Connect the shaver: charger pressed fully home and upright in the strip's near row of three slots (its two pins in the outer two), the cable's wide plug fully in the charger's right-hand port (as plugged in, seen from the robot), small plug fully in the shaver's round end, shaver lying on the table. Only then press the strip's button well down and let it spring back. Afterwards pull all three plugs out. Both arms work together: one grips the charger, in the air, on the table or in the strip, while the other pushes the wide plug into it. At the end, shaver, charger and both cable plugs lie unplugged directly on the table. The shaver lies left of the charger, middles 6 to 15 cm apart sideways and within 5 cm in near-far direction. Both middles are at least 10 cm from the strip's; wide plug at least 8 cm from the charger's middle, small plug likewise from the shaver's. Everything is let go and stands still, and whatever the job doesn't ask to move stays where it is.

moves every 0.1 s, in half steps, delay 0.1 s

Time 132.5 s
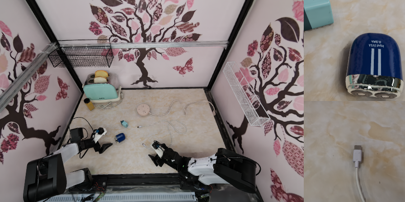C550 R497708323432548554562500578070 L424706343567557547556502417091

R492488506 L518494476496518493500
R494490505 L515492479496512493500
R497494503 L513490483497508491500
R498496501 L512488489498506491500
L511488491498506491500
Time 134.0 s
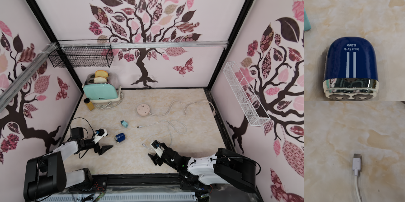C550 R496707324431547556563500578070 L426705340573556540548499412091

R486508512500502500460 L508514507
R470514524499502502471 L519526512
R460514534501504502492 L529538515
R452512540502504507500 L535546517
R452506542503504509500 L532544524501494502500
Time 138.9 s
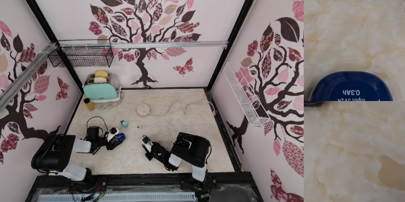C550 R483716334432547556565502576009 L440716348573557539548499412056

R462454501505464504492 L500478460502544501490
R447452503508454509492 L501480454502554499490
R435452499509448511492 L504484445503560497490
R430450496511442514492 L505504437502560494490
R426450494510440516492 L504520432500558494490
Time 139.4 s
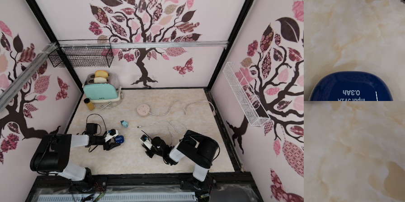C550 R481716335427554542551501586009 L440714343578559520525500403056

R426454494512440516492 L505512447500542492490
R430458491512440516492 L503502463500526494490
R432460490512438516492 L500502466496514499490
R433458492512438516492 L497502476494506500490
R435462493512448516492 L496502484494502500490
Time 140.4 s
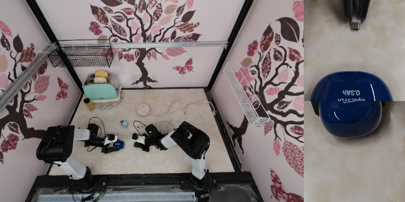C550 R467716335416554500503506600009 L441716336583556503503500400056

R451468502513482519492
R455468503513484519492
R463468504514486517492
R468468503512490516492
R470468503512490516492
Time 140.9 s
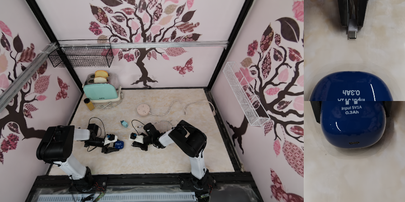C550 R464716335416553497499505600009 L441716336583556503503500400056

R470468503512492516492
R470468503512492516492
R472468504512492516492
R476470503510494516492
R482474505509496513492
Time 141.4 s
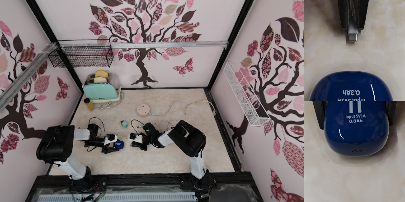C550 R462715335414550495496503600009 L441716336583556503503500400056

R488482505506498508492
R493490504
R497496503
hold
hold
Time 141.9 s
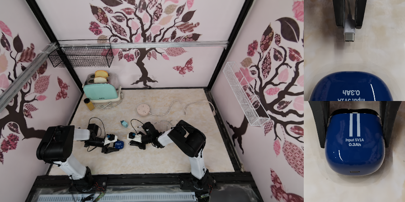C550 R460712336412547495495500600009 L441716336583556503503500400056

hold
hold
R502504499
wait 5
R492504498501502498492
R487504496501504498492
R480504496
R485500502500506500492
R483494509500508500492
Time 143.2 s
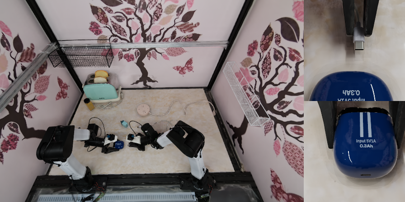C550 R459714333413548494493500600009 L441716336583556503503500400056

R482492511500510500492
R479492508502510501492
R477496506500508500492
R485498508500508500492
R490496512499508502492
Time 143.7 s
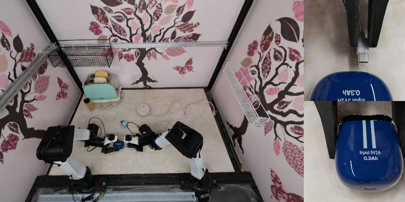C550 R456714333413549495495500600009 L441716336583556503503500400056

R494494513501508502492
R495492511501506502492
R495494511501506502492
R495494509
R496494507
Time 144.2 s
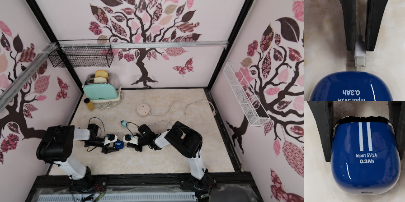C550 R456714333413549497497500600009 L441716336583556503503500400056

R496496505
R497496503
hold
hold
hold
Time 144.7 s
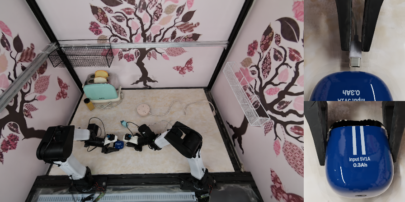C550 R455713334412548499499500600009 L441716336583556503503500400056

R498498501
R496498501
R491498502
R490500499
R492502498
R495500496
R497498497
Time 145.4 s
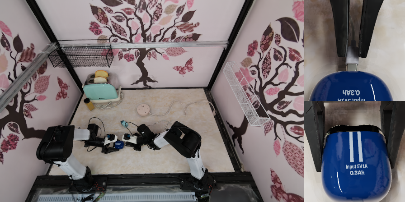C550 R453713335412548499499499600009 L441716336583556503504500400056

hold
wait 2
R487484496501496504492 L505496497501502496490
R475470494505494512492 L511492497500504492490
R459454492509490519492 L516486494499504489490
R444436491513486525492 L523480492500506485490
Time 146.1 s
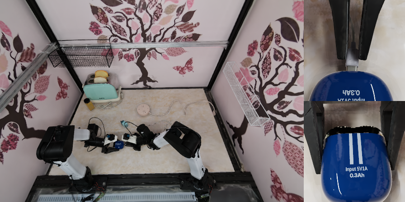C550 R453713335413549499499500600009 L441716336583556503504499400056

R436426491515480532492 L528476492501506482490
R428414489520476537492 L532472491500508479490
R427408486518484537492 L532472491500508479490
R428402482519492535492 L533470489500508479490
R431406485521488535492 L533470489500508479490
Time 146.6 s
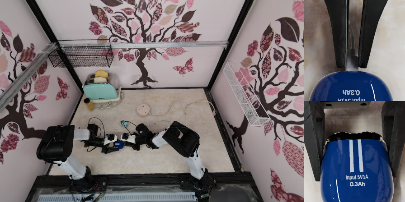C550 R451713335412548498498501600009 L441716336583555503504499400056

R435408489523482536492 L533470489500508479490
R448426491519486529492 L526478491501506484490
R459442490515490521492 L521482494502506488490
R461446490513492521492 L519484493501506490490
R469456491512494516492 L514488494500504492490
R475466492509494513492 L512490495500504494490
R481472492507496511492 L509492497501504496490
R485478493506496508492 L507494496
R487482494506498506492 L505496497501502498490
R492486493505498504492 L503498497
R495492494504500501492 L502498499500502500490
R499496496 L501500498501502502490
R501498496502500499492 L501502498
R499498496
R500498494
R499498496
R499498496
R500498494
R500498494
R499498496
R499498496
R499498496
R499498496
R500498494
R500498494
R500498494
R500498494502500501516 L501500498501502502533
R500498494502500501516 L501500498501502502533
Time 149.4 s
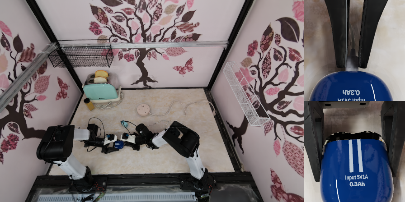C550 R451713335412548498498501600010 L440716336583555503504499400058

R501498496502500501513 L501500498499502502528
R505498504
R508498509
R506498506
R505496504
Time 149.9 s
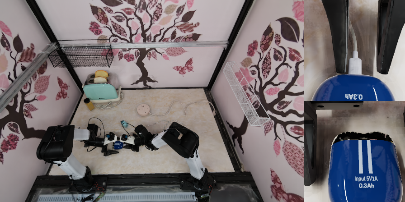C550 R450713333413549497497500600023 L440716336583556503504500400088

R506480506 L498484499
R510466509 L494468498498498499500
R520452508 L490446497
R532448504 L489426497
R550464515493494496500 L487414529505506497500
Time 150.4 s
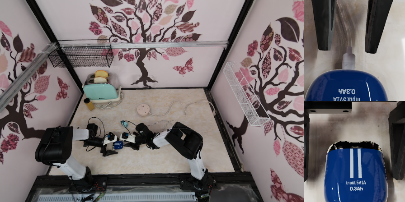C550 R452707335412547500499498600023 L439714335580560501504497400088

R564482530490490493500 L488416555508516500500
R563500534488488490500 L491428558508518502500
R557510538488484492500 L495454557505522506500
R549506538489478495500 L500474554502526509500
R543506538489478497500 L503482559502526509500
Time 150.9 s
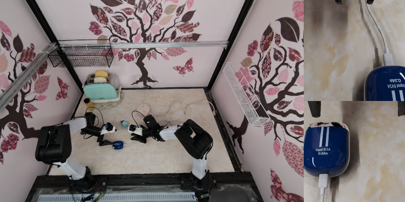C550 R463703345413549499499501600023 L435704347574567498496501400088

R549522540487478496500 L505484566505528510468
R552538535481476492500 L505482566505530510468
R550542528479476494500 L504482564505528510483
R551536532481478494500 L505484566505528510500
R550532528480478496500 L505484560503528509500
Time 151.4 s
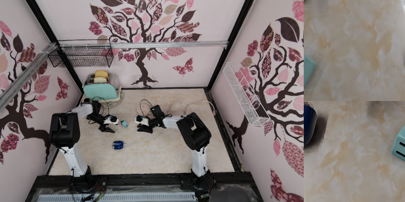C550 R474704361414550492493504600023 L433705365561578487477502403057

R549530525480478496500 L505484558502526509500
R536526505480480498500 L506484535501520502500
R531524495480482498500 L508482523499518502500
R526522489479484500500 L509482517498516499500
R522520496481486501500 L513482527501514498500
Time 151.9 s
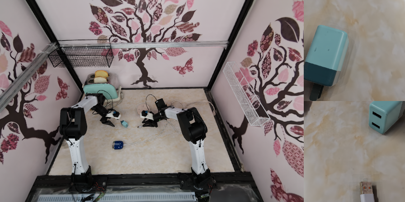C550 R480707369416552484485507599023 L432706376550585481464500407057

R525520499481490501500 L514484523499512496500
R523518494481490501500 L514484515497510495500
R517516491481490501500 L515482513498510493500
R514514489481492501500 L516482509498508493500
R514514489480492502500 L516482509498508491500
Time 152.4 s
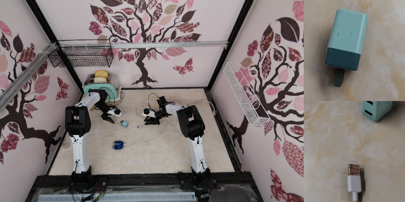C550 R484708373417553481482507598023 L431706380544587479459499409057

R513514491480494502500 L516484509498508491500
R511514491480494502500 L516484509498506491500
R508514486482496503500 L518484503499504489500
R503512482482496503500 L520484498499504489500
R502510480482496503500 L520482496500502487500
